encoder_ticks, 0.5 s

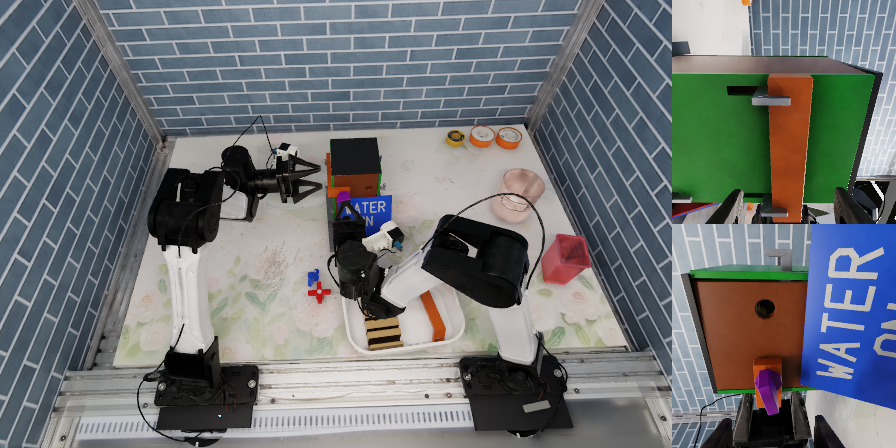R joints 63 117 47 67 60 92, 329 13 143, 100 4 -3, -3 -1 -100, 49. L joints -7 130 68 64 80 -93, 435 81 146, 4 -100 0, 1 0 100, 59. Camera -179 35 836, 57 0 -82, -3 -100 -2
2767,3377,2577,2815,2734,3093,49,1969,3522,2819,2780,2955,989,59

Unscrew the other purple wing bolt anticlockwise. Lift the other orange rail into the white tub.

2759,3397,2589,2859,2725,3073,50,1969,3522,2819,2780,2955,989,59
